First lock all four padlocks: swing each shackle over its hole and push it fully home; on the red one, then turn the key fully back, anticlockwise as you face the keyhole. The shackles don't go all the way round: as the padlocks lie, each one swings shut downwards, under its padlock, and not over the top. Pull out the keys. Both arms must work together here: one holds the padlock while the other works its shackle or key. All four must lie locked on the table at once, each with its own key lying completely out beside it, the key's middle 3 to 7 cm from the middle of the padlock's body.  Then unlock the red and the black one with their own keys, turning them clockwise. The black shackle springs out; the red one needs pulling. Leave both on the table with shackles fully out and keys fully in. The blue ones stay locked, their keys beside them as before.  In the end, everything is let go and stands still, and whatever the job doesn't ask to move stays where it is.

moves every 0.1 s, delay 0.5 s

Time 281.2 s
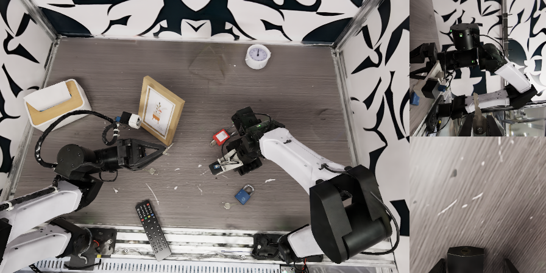C571 R525692296483598495456497590054 L473641293598493518494400493015

hold
hold
hold
R500500499500500500460
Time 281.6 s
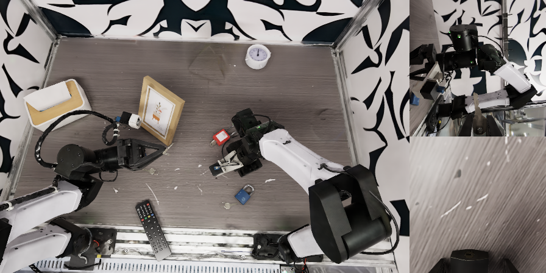C571 R525693295484598493455499589054 L473641293598493518494400493015

R500500499500500500460
R500500500500500500463
R499500501501500500469
R499500501501500500469
R499500501501500500469
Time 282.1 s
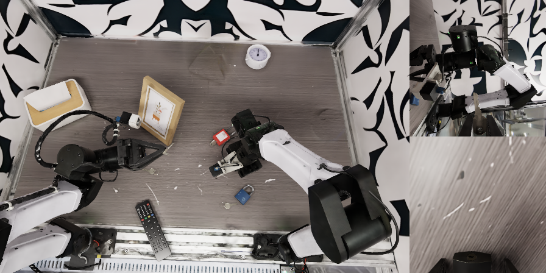C571 R525693294484598493455500589036 L473641293598493518494400493015

R499487501
R500475501
R498464501502500501490
R497455503504500503490
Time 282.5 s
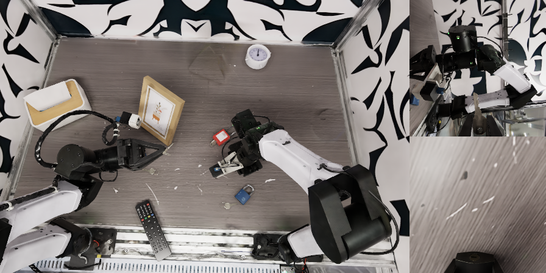C571 R525693294484598492455500589031 L473641293598493518494400493015

R493455504508500507490
R491460503510500509490 L501500500
R486465503513499513490 L501500501
R482469503516498516490 L501500502
R480472505518498518490 L501500503
R477471510520498520490 L501501502
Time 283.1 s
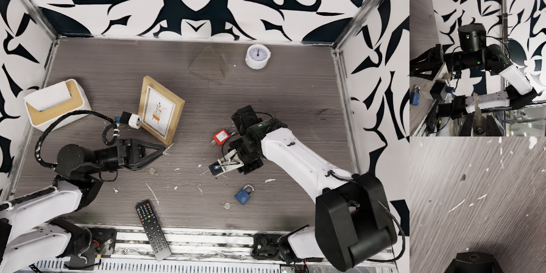C571 R524684296483598496455495589031 L473641293598493518494400493015

R474468515521497521490 L502502502
R472466517522497522490 L502503503
R471465518523497523490 L502503503
R471463518524496523490 L502504503
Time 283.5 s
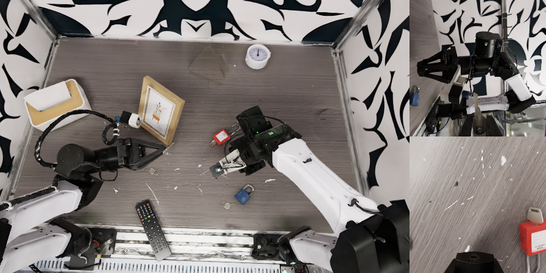C571 R521677295473596509454479586031 L473641294598493518494401492015

R471461519524496523490 L502506503
R470457520525495524490 L503506503
R470455520526495524490 L503505503
R470453520527494525490 L503504503
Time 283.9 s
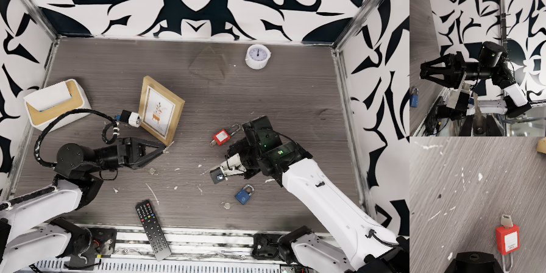C571 R516673297456586526457455578031 L473640294598492518494401491015

R470450520528494525490 L503505503
R470447520528494525490 L503506503
R470444519529493525490 L503506502
R471441519530492525490 L503505502
